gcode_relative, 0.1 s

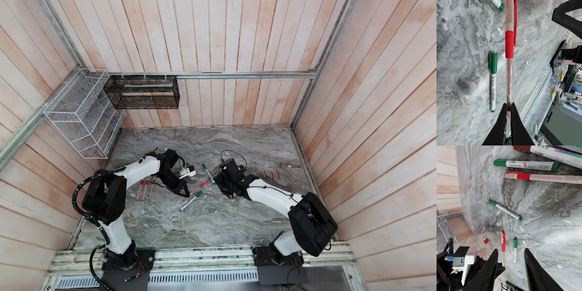R 296 -66 99, 47 43 -77, -58 -50 -64, 42. L 245 81 74, -31 -56 -77, -51 -58 63, 8. Camera -122 -56 889, 63 -2 -78, -3 -100 0

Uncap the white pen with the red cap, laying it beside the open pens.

T1 G91 G1 X-3.0 Y8.2 Z-6.8 A-0.1 B-0.1 C-0.2 S42.4
T2 G91 G1 X0.2 Y-0.5 Z0.1 A0.0 B0.0 C0.0 S0.0
